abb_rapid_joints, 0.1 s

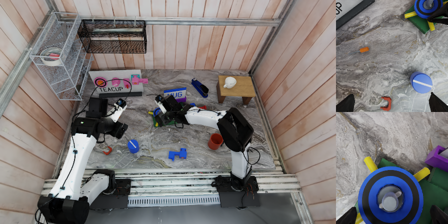R joints 46 113 75 -13 5 5, 362 44 68, 49 38 -79, 63 -78 1, 93. L joints -7 55 59 -61 8 25, 234 254 208, 51 -19 -84, -53 -84 -13, 89. Camera -180 50 950, 54 -3 -84, -3 -100 2
T_ROB_R: MoveAbsJ [45.5,113.3,75.5,-13.4,4.9,4.6], vmax, fine, tool0;
T_ROB_R: g_MoveTo 92.7;
T_ROB_L: MoveAbsJ [-7.3,54.9,58.5,-61.1,7.5,24.8], vmax, fine, tool0;
T_ROB_L: g_MoveTo 89.5;

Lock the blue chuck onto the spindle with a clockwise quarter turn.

T_ROB_R: MoveAbsJ [45.8,108.5,74.6,-15.9,4.8,4.9], vmax, fine, tool0;
T_ROB_R: g_MoveTo 93.5;
T_ROB_L: MoveAbsJ [-11.0,62.3,57.0,-63.5,8.3,50.6], vmax, fine, tool0;
T_ROB_L: g_MoveTo 83.5;
